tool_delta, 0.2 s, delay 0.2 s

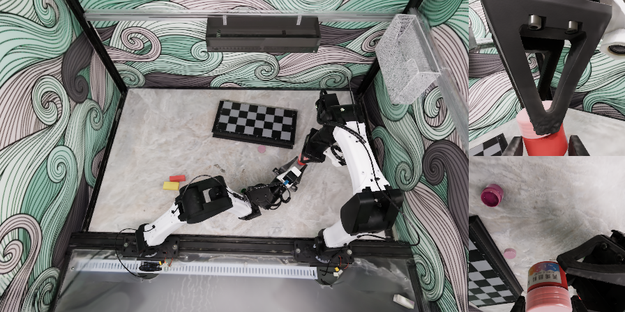R 221 786 410, -25 97 3, -34 -6 -94, 33. L 209 817 398, 69 -26 68, 72 24 -65, 34. Camera 995, -2 89 46, 100 2 0

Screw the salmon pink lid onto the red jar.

R502507497497501501467 L499502499500500499494
